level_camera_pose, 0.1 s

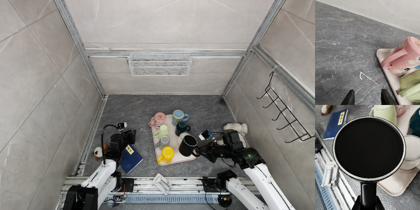R 235 700 254, -68 67 29, 62 32 72, 16. L -166 776 411, 32 38 87, 91 -39 -17, 35. Camera 891, 0 77 64, 100 0 0
R559675314432567529562532572016 L459694353532538587591461483035

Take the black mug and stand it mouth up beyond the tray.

R555667320428555542566536566000 L465692347541537583583446483034
